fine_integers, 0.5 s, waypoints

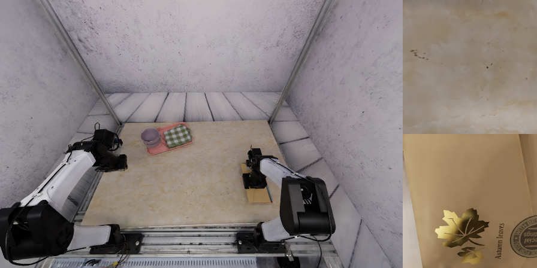R 237 -313 39, -2 -4 -100, 0 -100 4, 46. L 289 331 161, 24 3 -97, 9 -100 0, 32. Camera -61 -59 802, 66 0 -75, 0 -100 -1
23685,-31261,3940,31056,-64,-246,4645,28864,33073,16098,-30994,-1427,-3766,3215

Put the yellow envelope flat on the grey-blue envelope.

23971,-31488,4397,30979,58,17,4216,28838,33068,16102,-30997,-1407,-3749,3150
